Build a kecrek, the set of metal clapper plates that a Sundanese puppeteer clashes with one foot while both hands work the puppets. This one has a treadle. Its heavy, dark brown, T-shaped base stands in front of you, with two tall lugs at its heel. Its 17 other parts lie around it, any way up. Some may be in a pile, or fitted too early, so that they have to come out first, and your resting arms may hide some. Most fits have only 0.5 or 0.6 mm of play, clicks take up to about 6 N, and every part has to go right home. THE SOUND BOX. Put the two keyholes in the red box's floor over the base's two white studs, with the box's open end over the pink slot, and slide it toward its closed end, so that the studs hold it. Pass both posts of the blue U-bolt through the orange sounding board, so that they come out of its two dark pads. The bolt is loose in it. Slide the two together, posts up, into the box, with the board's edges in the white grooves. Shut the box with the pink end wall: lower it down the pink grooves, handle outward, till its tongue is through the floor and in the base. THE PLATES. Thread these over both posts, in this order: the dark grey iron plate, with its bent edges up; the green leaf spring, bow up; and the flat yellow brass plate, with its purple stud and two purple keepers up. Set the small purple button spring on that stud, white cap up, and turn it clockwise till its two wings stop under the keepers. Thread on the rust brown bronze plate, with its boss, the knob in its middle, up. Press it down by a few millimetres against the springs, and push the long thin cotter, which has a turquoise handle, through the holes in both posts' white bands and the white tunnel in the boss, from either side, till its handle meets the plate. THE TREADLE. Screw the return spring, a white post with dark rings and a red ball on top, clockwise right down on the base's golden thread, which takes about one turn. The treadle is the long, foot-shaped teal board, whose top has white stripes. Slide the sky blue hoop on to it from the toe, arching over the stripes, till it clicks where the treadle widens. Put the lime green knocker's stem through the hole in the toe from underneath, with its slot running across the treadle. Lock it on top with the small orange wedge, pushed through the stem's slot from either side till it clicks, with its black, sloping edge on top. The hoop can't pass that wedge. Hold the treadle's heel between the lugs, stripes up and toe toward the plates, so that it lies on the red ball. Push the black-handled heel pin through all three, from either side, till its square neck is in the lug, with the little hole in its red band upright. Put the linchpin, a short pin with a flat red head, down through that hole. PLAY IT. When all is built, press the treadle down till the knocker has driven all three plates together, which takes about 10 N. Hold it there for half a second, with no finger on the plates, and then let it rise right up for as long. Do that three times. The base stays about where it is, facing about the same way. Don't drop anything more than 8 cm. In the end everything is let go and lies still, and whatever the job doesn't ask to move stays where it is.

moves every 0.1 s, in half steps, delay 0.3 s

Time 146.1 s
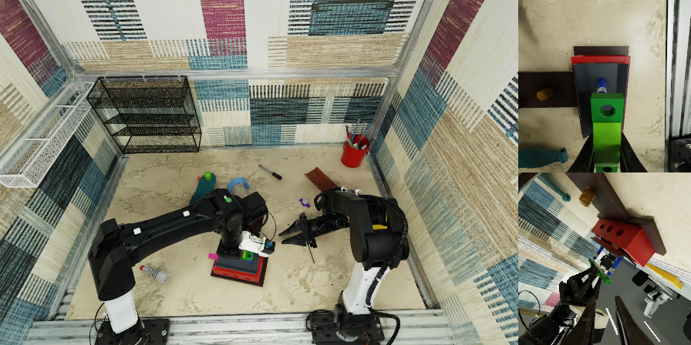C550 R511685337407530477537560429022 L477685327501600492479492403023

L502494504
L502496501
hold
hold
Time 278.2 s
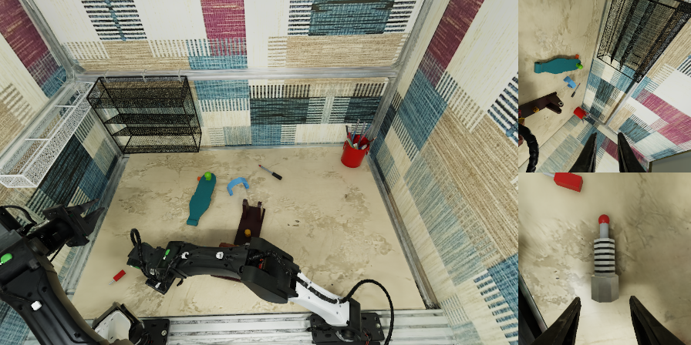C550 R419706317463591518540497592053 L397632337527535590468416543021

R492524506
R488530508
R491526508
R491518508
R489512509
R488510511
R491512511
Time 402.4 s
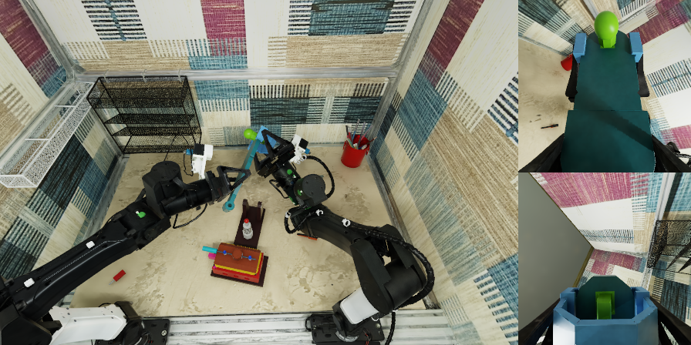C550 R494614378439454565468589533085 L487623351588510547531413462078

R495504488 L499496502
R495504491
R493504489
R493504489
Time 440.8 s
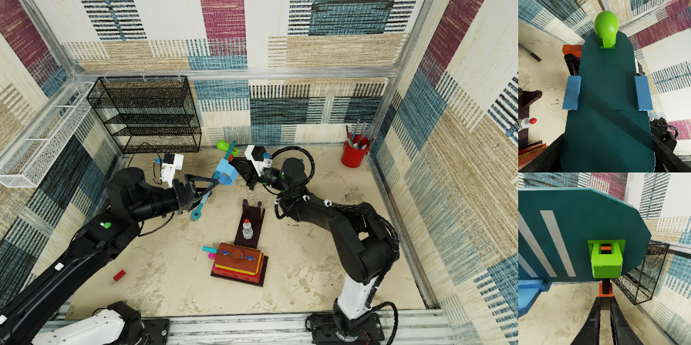C550 R473636379409483538540485590011 L468628347588515546532410469078

R506486499 L500504500
R507482498 L500504500
R507480498 L500504500
R507478498 L500504500
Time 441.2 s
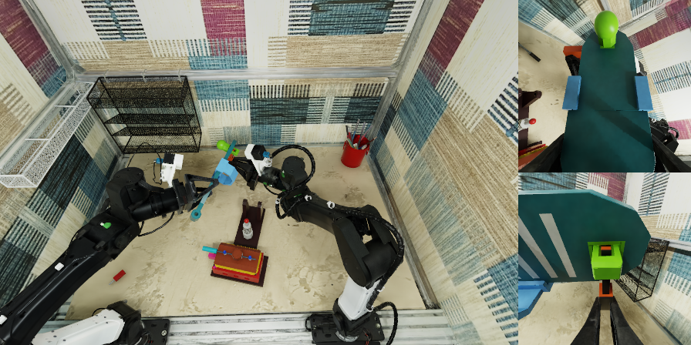C550 R473636378409486539540486590011 L468628347588515545532410469078

R507478495 L500506500
R507476495505502504490 L500506500
R505472494505502504490 L498506499
R505474494506502505490 L497506500
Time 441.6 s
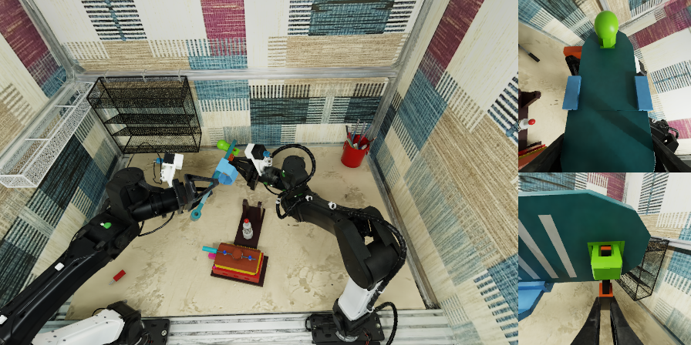C550 R473636378409487539541487590011 L468628347588515545531411468078

R505474494507502504490 L497506500
R504474495507502504490 L497506500
R504474495507502504490 L499506502
R504474495508502506490 L500506500
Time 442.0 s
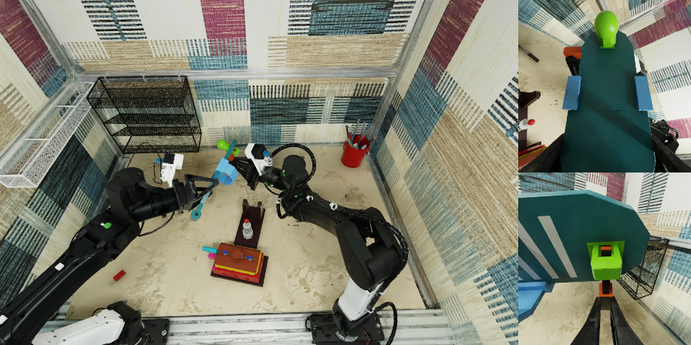C550 R474635378409488539541487591011 L468628347588514545531411468078

R504472495508502506490 L500506500
R505474497508502506490 L500504500
R505476497506502505490 L499504502
R503486500
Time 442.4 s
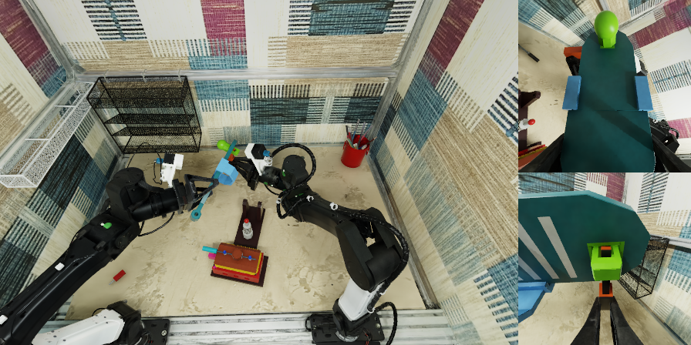C550 R474635378409488539541487590011 L468628347588514545531411468078

hold
hold
hold
R497502500
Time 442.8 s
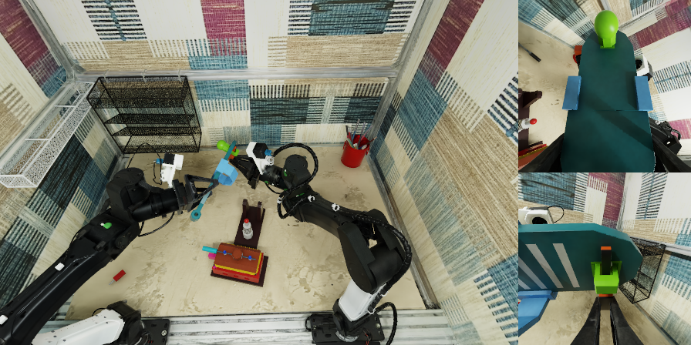C550 R474632377409485540542485590011 L467629347588515545532411468078

R494506498 L500498500
R496506499
R496506499
R497506500
R497506500
R496506499498500499514
R496506499498500499508
R496508499498500499506
R494514501 L502488501507500498490
R494516501495498496500 L503484500508502496490
R494516501495498496500 L503484500508502496490
R494516501495498496500 L503484500508502496490
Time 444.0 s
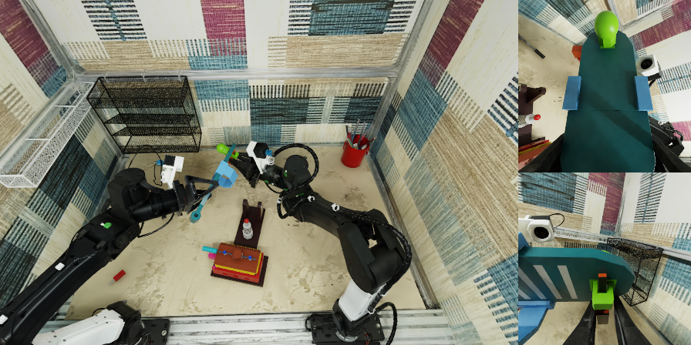C550 R475631378410483540543484589019 L467631347587518545533410472078

R523520491495498496500 L503484500508502496490
R552522481495500496500 L503486500508502496490
R563522477495500496500 L503490500507502498490
R578500482491502498500 L501494498
R582486485484504500500
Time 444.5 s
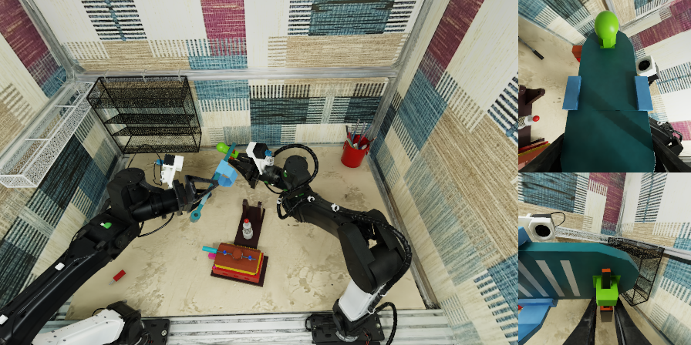C550 R475632377410484540542484589019 L467630347588517545532410470078

R568492487482504500500
R543494502474504499500 L487528513499492507490
R517498520469504497500 L475552526497484513490
R506496534463506498500 L462576539495476519490
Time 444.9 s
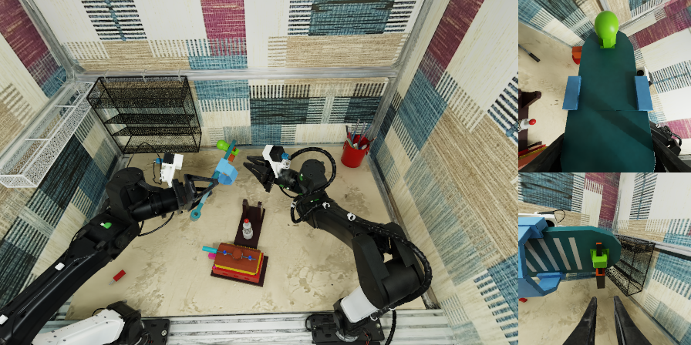C550 R487631374411485544546486588019 L467628347588514545531410468078

R506480536464508499500 L453588544494472523490
R505476535464512499500 L449592546497470526490
R504482532463512498500 L447594545495470527490
R504484527459514497507 L450600541502472533490
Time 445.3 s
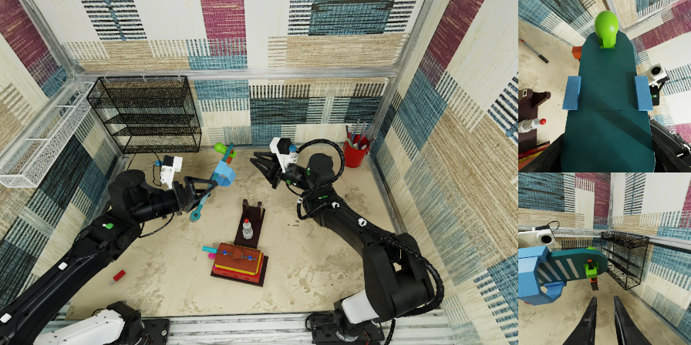C550 R490628376412490547548495588019 L465634349585518549536412470078

R503484521456512497507 L450600539509472536490
R504488514460510498505 L459580531510478532490
R506492505456510497500 L470566527519482534490
R504496498451512496500 L478552526529486534490
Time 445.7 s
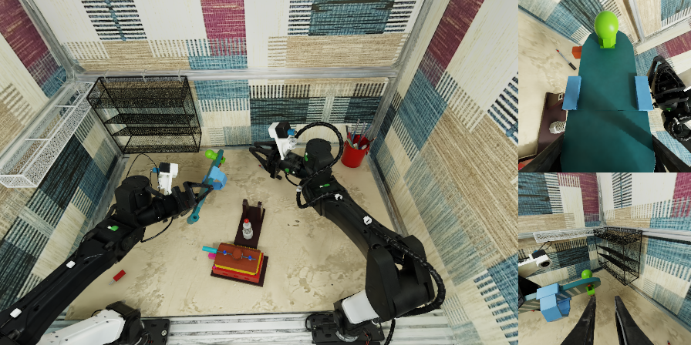C550 R490623381415498553552508585023 L458647355576529559550417476078

R502494488447512495500 L489546519537490536490
R504494480444512495500 L498540514542492537490
R510502469441512493500 L512524507546496533490
R511512462437512492500 L520508504551496529490
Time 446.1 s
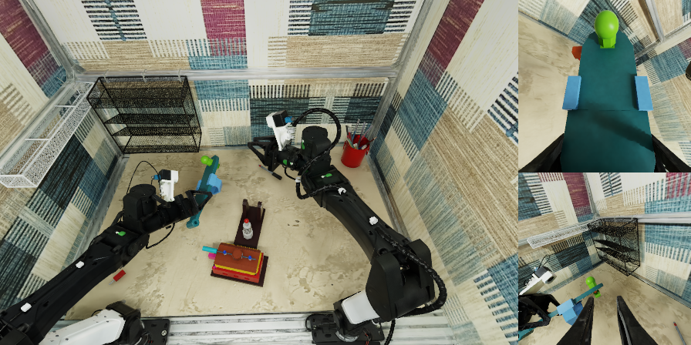C550 R489621382418510556557523579025 L454657357567534566564428474078

R514518452436510489500 L533492491553498521490
R516520443436510489500 L544478482555500512490
R519522440441508487500 L548464470551500498490
R520522439446508486500 L545454465544500487490
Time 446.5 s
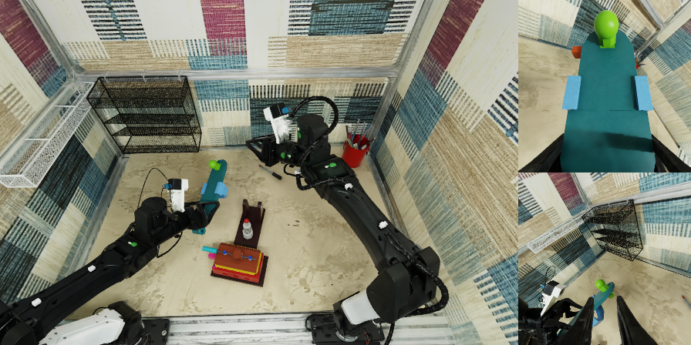C550 R489619378421527555561539569025 L459663356565531570572445458078

R519524446453506487500 L533452470537498484490
R518522444456506487500 L527450465531498479490
R520522441456504487500 L525452458526498475490
R518518444461504488500 L523458454520500475490
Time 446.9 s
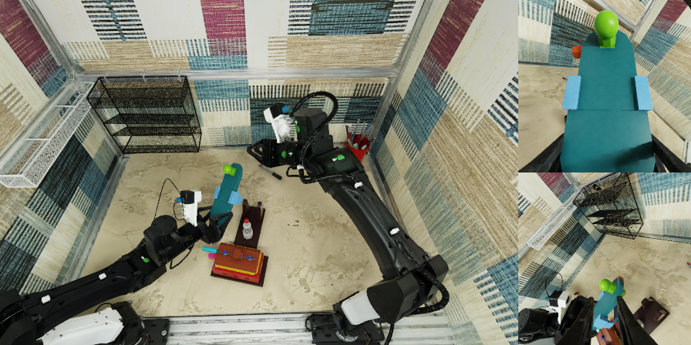C550 R490618371424542550565550557025 L468661349570517570569455442078

R520518436457502485500 L509472474514496483490
R522520424454500483500 L494482498509492489490
R512532414449496481500 L487496510504490495490
R504546414447496479500 L487508510500490500490
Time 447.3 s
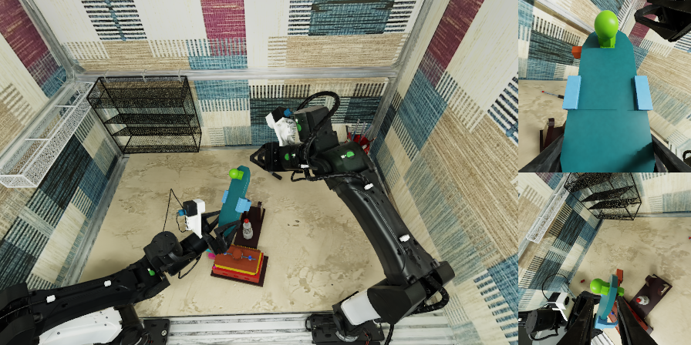C550 R493618360428555543569555546025 L477653340576498566559457431078

R501550436454498483500 L488514511497492503490
R491556467465500486500 L489518509497492503490
R485552493476502491500 L491516508497494503490
R476546504484502494500 L493512505497494503490
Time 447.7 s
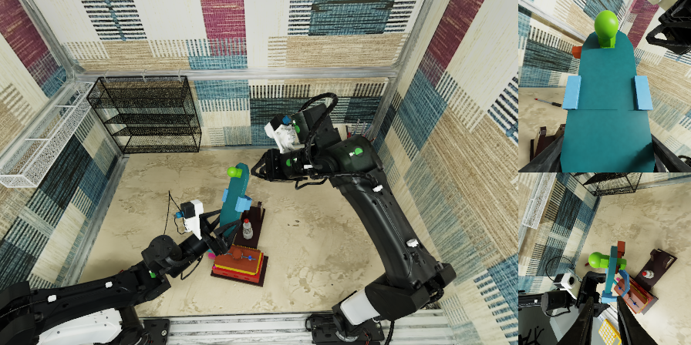C550 R494618348431566530572558538025 L477650339575492566557457430078

R475546511488502495500 L496504505
R476538516491504498500
R479530516496504499500
R480526517
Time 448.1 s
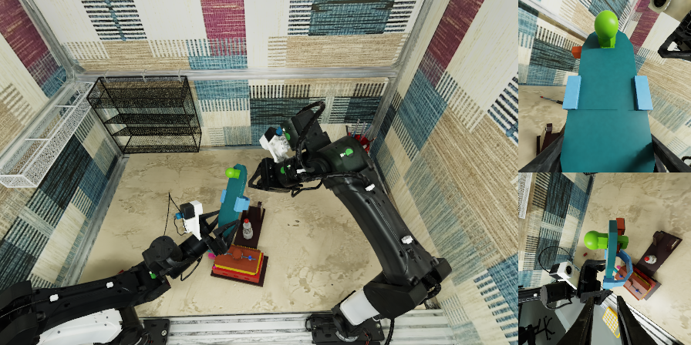C550 R492623344434572523574558533025 L476652340573494568559457432078

R482526516496502499500
R482524516
R483524514
R486524514493502499500
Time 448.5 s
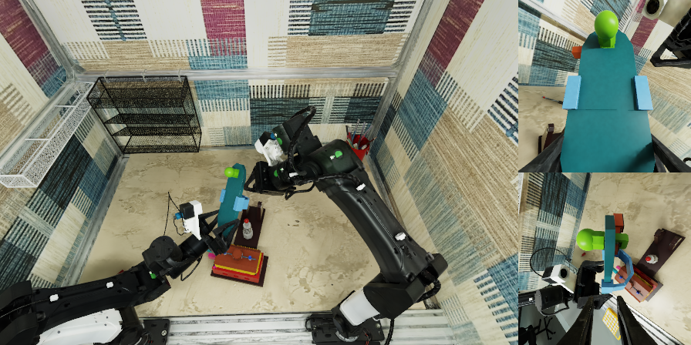C550 R489627345435573522576558531025 L475652340572494569560457433078

R490522512493502499500
R491518511 L501496498
R492518509 L501496498
R494518508 L501494498
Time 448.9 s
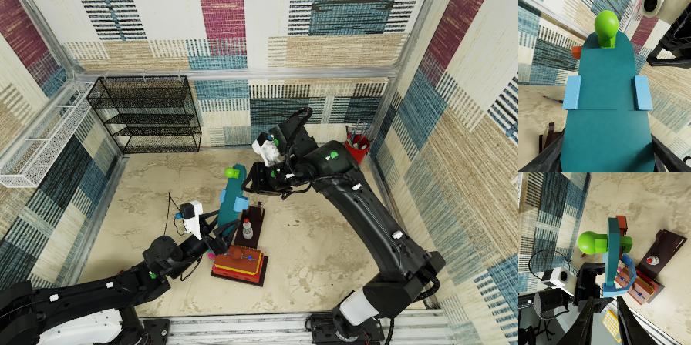C550 R488628345435573522576558531026 L475652340572494569561457433078

R494518508 L501494498
R495516506 L501494498
R496508505 L501494498
L500494500
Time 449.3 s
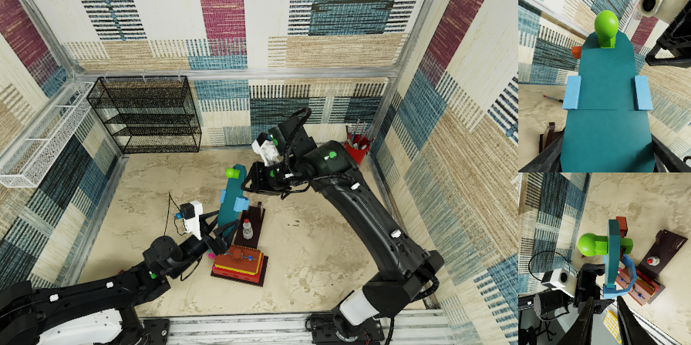C550 R487629346435573522576558531026 L475652340572495569561457433078

L500494500
L500496500
L500496500
L500494500
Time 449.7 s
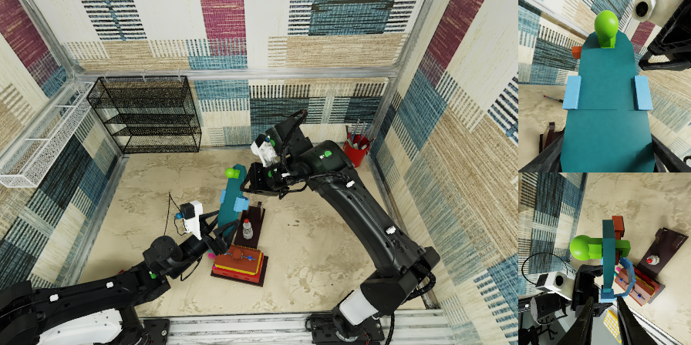C550 R487631347436574521576558529026 L475652340572495569561457433078

R500504503 L500496500
R501512506500500503500 L500496500
R492520506
R486520504
R485508503
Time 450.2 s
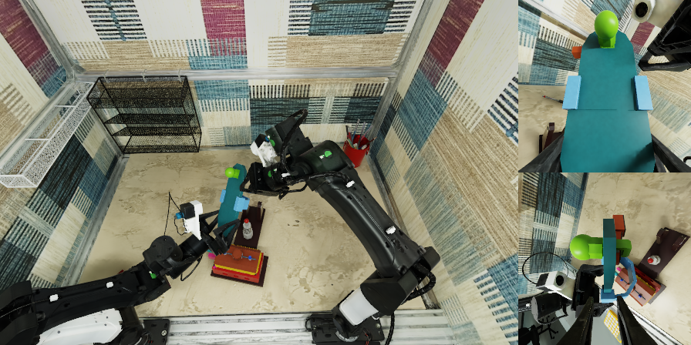C550 R486631346436574520576558529026 L475652340572494569561457433078

R486504504
R486504501
R486506501
R487506503
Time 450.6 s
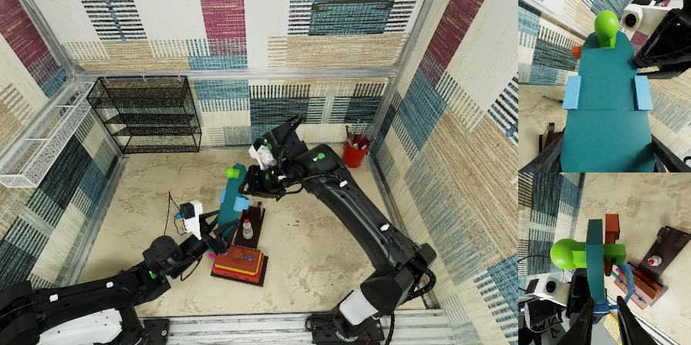C550 R485636348436574519576559528026 L475652340572494569561457433078

R487508503
R492508504
R495504503
R497502503
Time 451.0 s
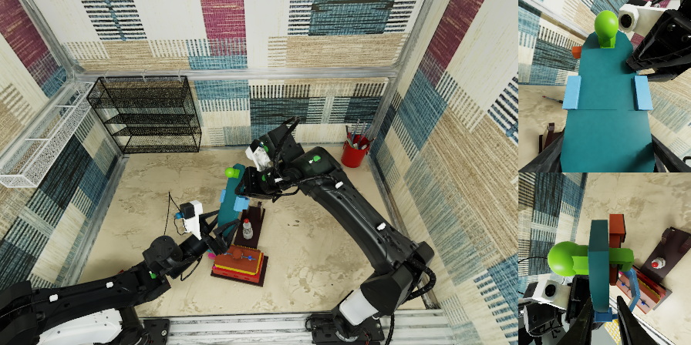C550 R483637348434573519575560529026 L475652340572494569561457433078

hold
hold
R500504500503502497474
R500504500500502497474
